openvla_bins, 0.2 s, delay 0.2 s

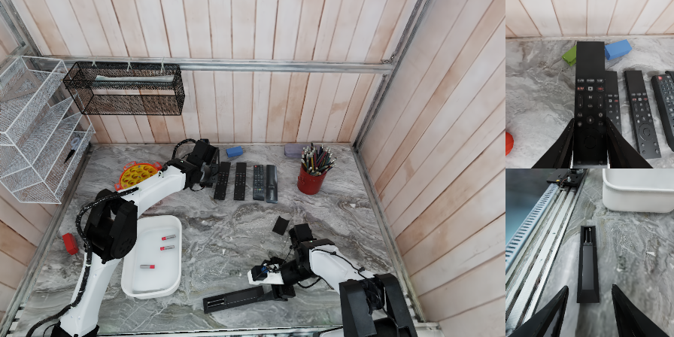R 18 335 791, -77 51 38, -20 -76 62, 60. L -162 15 1031, 7 0 100, 100 3 -7, 41. Camera 879, 3 -64 -77

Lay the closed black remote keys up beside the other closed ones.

128 129 128 127 128 128 163 128 128 129 128 128 129 77
